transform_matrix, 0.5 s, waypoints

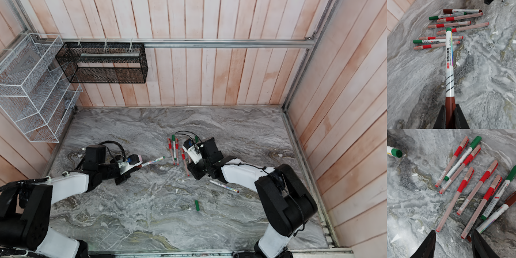R 349 -72 66, 48 43 -77, 66 -75 0, 45. L 339 162 71, 48 -65 -59, -88 -35 -32, 11. Camera -129 -61 878, 64 -1 -77, -2 -100 0
right matrix: 0.575 0.663 0.480 0.349 0.506 -0.749 0.428 -0.072 0.643 -0.003 -0.766 0.066; gripper: 0.045
left matrix: -0.005 -0.880 0.475 0.339 -0.675 -0.348 -0.651 0.162 0.738 -0.324 -0.592 0.071; gripper: 0.011

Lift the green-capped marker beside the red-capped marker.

right matrix: 0.699 0.254 0.669 0.415 0.187 -0.967 0.171 -0.013 0.690 0.006 -0.724 0.062; gripper: 0.046
left matrix: 0.415 -0.796 0.441 0.330 -0.570 -0.605 -0.556 0.243 0.709 -0.020 -0.705 0.053; gripper: 0.000
